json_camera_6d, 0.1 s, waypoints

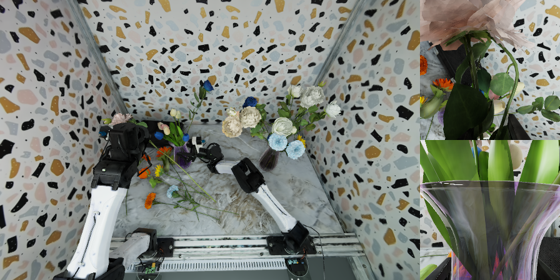R -158 42 919, -94 -25 -24, 4 -77 64, 75. L -263 -19 655, -17 -42 89, 47 -83 -30, 30. Camera 881, 1 -64 -76
{"right": {"position": [-0.158, 0.042, 0.919], "rotation": [0.345, -0.591, -0.730, 0.036, -0.768, 0.639], "gripper": 0.075}, "left": {"position": [-0.263, -0.019, 0.655], "rotation": [-0.865, -0.373, -0.334, 0.473, -0.829, -0.299], "gripper": 0.030}}

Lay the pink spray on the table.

{"right": {"position": [-0.158, 0.043, 0.919], "rotation": [0.345, -0.595, -0.726, 0.034, -0.765, 0.643], "gripper": 0.069}, "left": {"position": [-0.269, 0.008, 0.661], "rotation": [-0.883, -0.314, -0.349, 0.410, -0.877, -0.249], "gripper": 0.025}}
